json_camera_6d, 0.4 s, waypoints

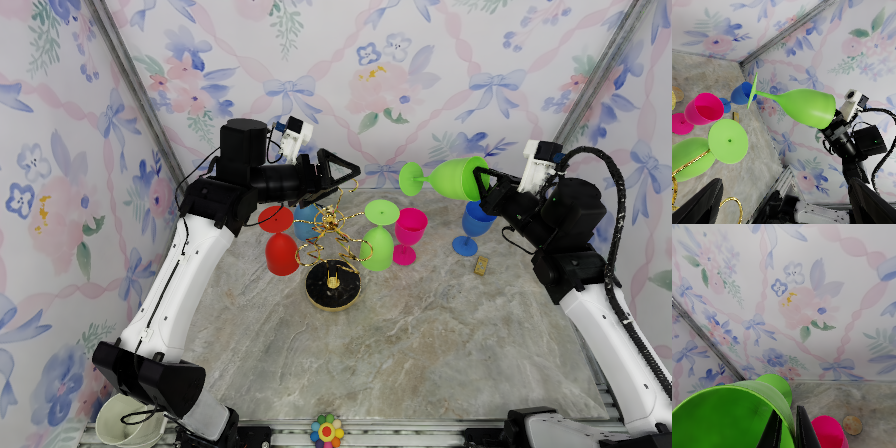R 278 -96 692, -40 -68 62, 82 4 57, 12. L 8 -80 651, 89 -11 44, 41 -21 -89, 92. Camera 902, -1 -62 -78
{"right": {"position": [0.278, -0.096, 0.692], "rotation": [0.412, -0.734, -0.540, 0.818, 0.037, 0.574], "gripper": 0.012}, "left": {"position": [0.008, -0.080, 0.651], "rotation": [-0.185, -0.973, 0.139, 0.410, -0.205, -0.889], "gripper": 0.092}}

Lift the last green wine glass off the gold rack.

{"right": {"position": [0.323, -0.070, 0.744], "rotation": [0.346, -0.870, -0.352, 0.933, 0.281, 0.224], "gripper": 0.000}, "left": {"position": [0.021, -0.061, 0.684], "rotation": [0.164, -0.975, -0.147, 0.606, 0.217, -0.765], "gripper": 0.093}}
